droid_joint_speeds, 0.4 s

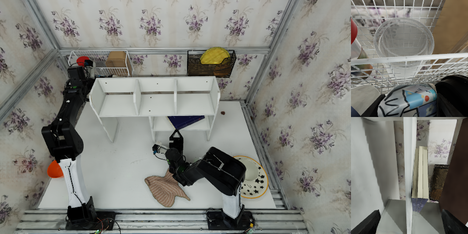R joints 50 108 37 60 53 -82, 358 -71 126, 99 -4 -10, 10 1 100, 80. L joints 9 131 128 -21 16 4, 651 358 273, 91 -14 -38, -13 -99 5, 63. Camera -138 -65 864, 65 0 -76, 0 -100 0

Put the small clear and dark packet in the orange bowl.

[0.00, 0.00, 0.00, 0.00, 0.00, 0.00, 0.11, 0.00, -0.01, -0.02, 0.02, 0.01, -0.01, 0.31]
